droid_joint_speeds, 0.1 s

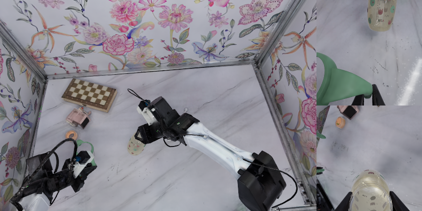R joints 39 112 88 -32 -23 21, 340 59 143, 16 63 -76, 47 -72 -50, 49. L joints 18 67 33 -37 47 63, 242 254 107, 45 -62 -64, -81 -58 0, 10. Camera 50 2 902, 47 -2 -88, -8 -100 -2

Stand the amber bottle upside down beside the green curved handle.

[-0.46, -0.27, -0.51, 0.35, -0.68, 0.29, 0.54, -0.79, 0.34, 0.53, -0.27, -0.83, -0.54, 0.95]
